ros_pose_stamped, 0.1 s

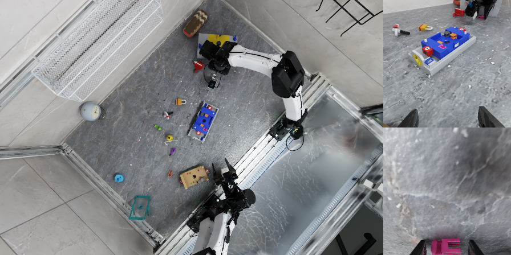R 447 -284 16, 9 -24 -97, 94 35 0, 43. L 122 81 80, 84 -44 -31, -46 -89 0, 61. Camera 289 91 928, 5 -5 -100, -73 -68 0
right_pose: {position: {x: 0.4466, y: -0.2844, z: 0.0161}, orientation: {x: 0.564, y: 0.815, z: -0.074, w: 0.108}}
right_gripper: {position: 0.0425}
left_pose: {position: {x: 0.1223, y: 0.0811, z: 0.0796}, orientation: {x: 0.788, y: -0.192, z: 0.569, w: 0.137}}
left_gripper: {position: 0.0607}

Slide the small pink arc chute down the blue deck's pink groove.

right_pose: {position: {x: 0.4454, y: -0.2835, z: 0.0157}, orientation: {x: 0.562, y: 0.817, z: -0.073, w: 0.108}}
right_gripper: {position: 0.0365}
left_pose: {position: {x: 0.1224, y: 0.0811, z: 0.0798}, orientation: {x: 0.787, y: -0.192, z: 0.570, w: 0.137}}
left_gripper: {position: 0.0604}
